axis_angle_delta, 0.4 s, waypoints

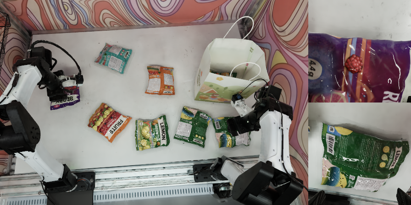R 168 -400 92, 0 1 -100, 23 -97 -1, 89. L 389 344 56, 3 1 -100, -98 -19 -3, 84. Camera 31 -43 890, 31 -2 -95, -7 -100 0

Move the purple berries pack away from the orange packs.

right position: 0.0 0.0 0.0; rotation: -0.24 -0.46 0.86 0.1; gripper: 8.8
left position: -0.5 -0.1 -3.3; rotation: -0.16 0.97 -0.20 2.5; gripper: 8.3
